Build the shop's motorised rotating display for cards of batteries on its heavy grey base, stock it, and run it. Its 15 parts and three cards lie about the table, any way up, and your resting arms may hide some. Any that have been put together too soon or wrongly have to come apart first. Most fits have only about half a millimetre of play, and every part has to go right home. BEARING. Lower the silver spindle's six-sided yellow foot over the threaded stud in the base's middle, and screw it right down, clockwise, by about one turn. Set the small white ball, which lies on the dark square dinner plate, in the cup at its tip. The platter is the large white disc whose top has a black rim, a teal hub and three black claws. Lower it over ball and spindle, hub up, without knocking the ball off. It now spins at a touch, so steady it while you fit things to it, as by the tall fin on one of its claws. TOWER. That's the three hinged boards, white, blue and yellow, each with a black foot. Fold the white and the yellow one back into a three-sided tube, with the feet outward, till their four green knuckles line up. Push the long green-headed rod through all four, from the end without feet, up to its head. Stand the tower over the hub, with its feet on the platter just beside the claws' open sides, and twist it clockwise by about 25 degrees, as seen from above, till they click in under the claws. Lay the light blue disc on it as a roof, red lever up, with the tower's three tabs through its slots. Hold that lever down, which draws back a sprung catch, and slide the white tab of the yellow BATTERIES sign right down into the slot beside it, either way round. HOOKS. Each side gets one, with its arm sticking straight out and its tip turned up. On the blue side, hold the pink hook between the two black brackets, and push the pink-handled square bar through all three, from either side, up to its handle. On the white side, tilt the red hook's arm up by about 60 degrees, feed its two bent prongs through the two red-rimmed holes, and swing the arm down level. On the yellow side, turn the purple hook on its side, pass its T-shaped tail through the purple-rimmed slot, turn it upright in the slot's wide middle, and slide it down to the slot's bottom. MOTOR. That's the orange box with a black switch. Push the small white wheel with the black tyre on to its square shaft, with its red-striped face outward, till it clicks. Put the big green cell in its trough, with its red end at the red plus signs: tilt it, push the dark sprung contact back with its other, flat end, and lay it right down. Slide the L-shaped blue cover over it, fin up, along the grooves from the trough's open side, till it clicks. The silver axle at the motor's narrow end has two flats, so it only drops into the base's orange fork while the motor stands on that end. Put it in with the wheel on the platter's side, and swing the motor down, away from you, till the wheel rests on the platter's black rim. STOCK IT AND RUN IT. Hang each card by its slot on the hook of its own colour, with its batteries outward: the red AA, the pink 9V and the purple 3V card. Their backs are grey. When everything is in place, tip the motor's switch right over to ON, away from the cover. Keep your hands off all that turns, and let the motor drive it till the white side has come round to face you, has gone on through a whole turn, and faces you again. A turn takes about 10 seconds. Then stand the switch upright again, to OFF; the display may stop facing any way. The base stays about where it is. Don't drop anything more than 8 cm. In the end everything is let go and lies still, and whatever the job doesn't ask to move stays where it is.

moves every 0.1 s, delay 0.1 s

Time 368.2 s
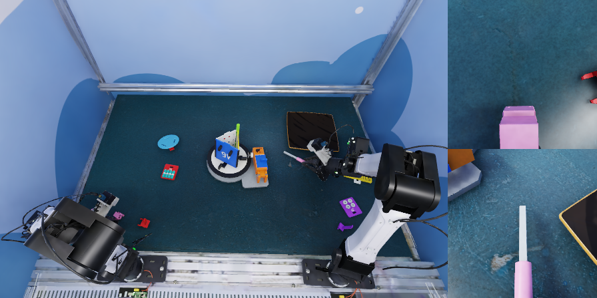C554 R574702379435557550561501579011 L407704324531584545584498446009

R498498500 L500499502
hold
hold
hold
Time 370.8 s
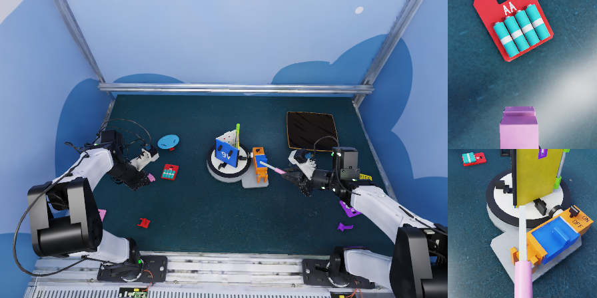C554 R545679353425549544550500587011 L432697356527595515576489436009

R477504507498506499490 L518493524503491508491
R469505507498505499490 L525491528503492508491
R478506508499505499490 L518492523503493506491
R484507513500507499490 L517492522504492506491
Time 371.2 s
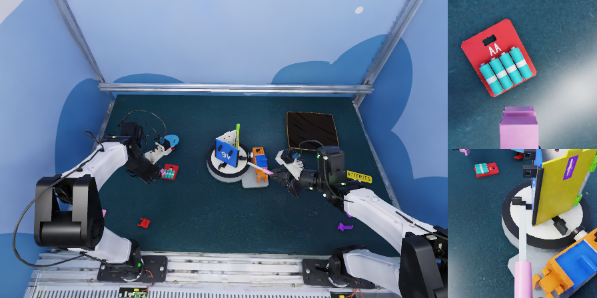C554 R534677352423548542548501588011 L441695361523596515577492437009

R485506517501507499490 L521492520505491505491
R481507517501506499490 L530490522506492505491
R485504515501505499490 L523491520506493504491
R491499517503506499490 L522491521507492504491
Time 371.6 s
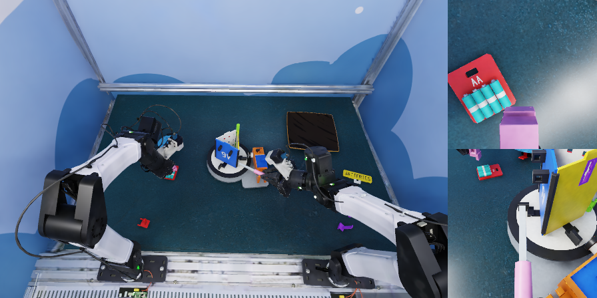C554 R528680353423549541549504587011 L451693363521597516578494438009

R495495518504506499490 L525490519507491504491
R494496517504505499490 L532488520508492503491
R496498514503504499490 L525489518508493502491
R498499513503504499490 L524489517509492502491
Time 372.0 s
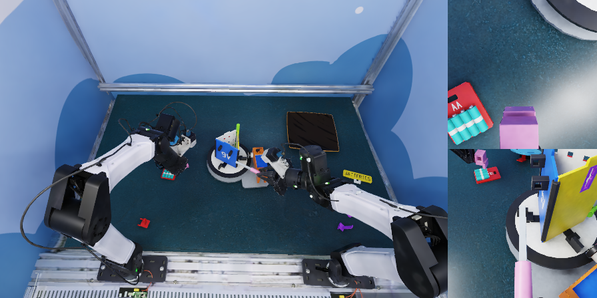C554 R526679354424549542550503587011 L462690365520596518579495439009

R500498512503504499490 L527489515509491501491
R500498511503504499490 L536487515509492501491
R500499511503504499490 L528489515509493500491
R500499511503504499490 L527488515509492500491
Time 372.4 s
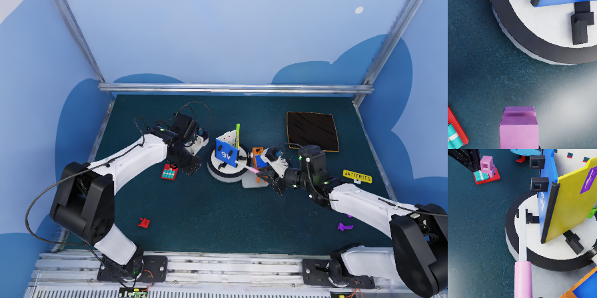C554 R526679355424549542550503586011 L473688365520596521579496439009

R500498509502503499490 L526489512509491500491
R500498506 L529487512509492499491
R500499503 L524489511509493499491
L518490513509492499491
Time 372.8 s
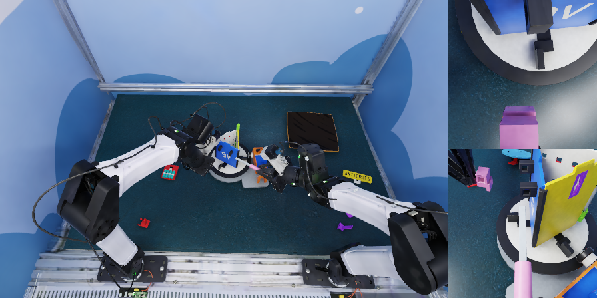C554 R526679357425548546553501585011 L482686363521595523580497440009

L515491513509492499491
L515490513509493499491
L514490513508494499491
L511490514508494499491
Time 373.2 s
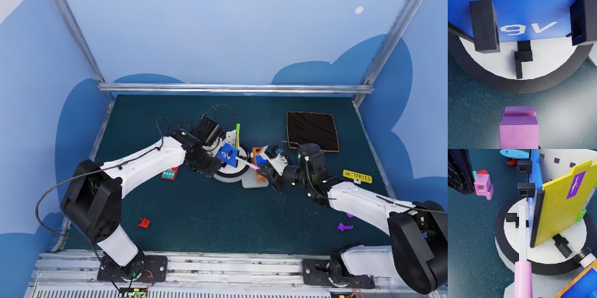C554 R526679358426549546553500585011 L487685362522594525582496442009

L510491514508494499491
L507493513508495500491
L507492513508495500491
L508492514508495500491
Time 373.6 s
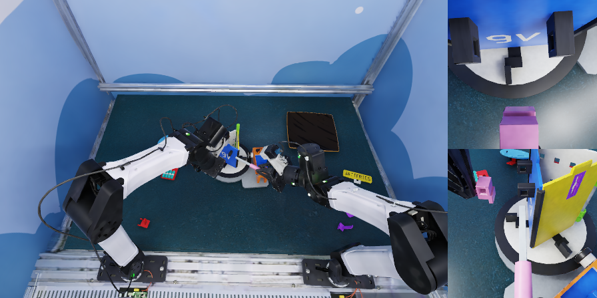C554 R526679358426549546553500585011 L490684362522594526582496443009

L509491514508495499491
L507492514508495499491
L504493514508495500491
L502493515508495500491
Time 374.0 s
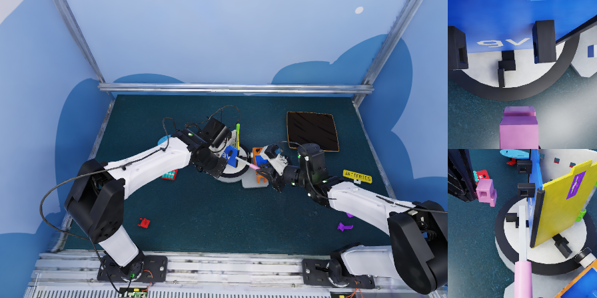C554 R526679358426549546553500585011 L492684361523594526582496443009

L502493515508496500491
L502493515508496500491
L502493515508496500491
L502494513507497500491
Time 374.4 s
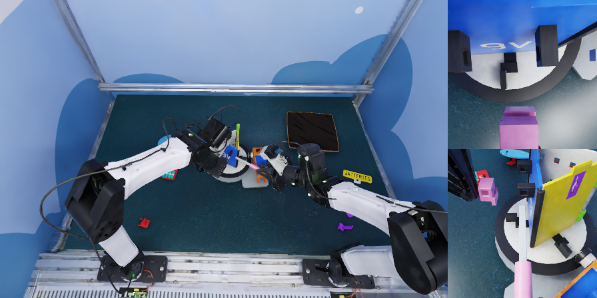C554 R526679358426549546553500585011 L492683362522593528583497444009

L502496509505498500491
L501498505
hold
hold
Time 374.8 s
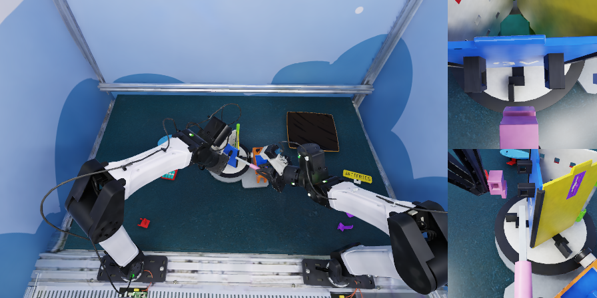C554 R526679358426549546553500585011 L492682365521592534584500446009

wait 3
R501501500 L501500500
R502501502500500501490 L502499501498500500491
R501501503 L504499503498499501491
R501500505500500502490 L504500504497498502491
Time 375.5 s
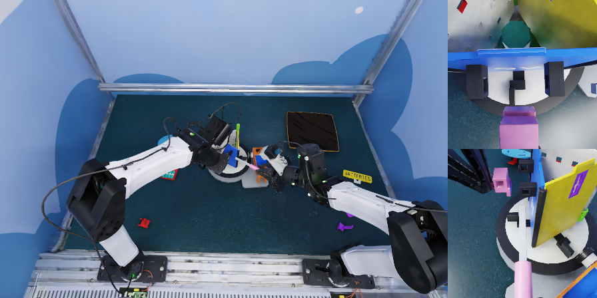C554 R526679357425549545552501585011 L493681366522591534584500446009

R499499506501499503490 L503502504496498503491
R499497508501499504490 L502503504496498504491
R499495508502499504490 L499503504497498504491
R499493508503500504490 L497503503497498503491
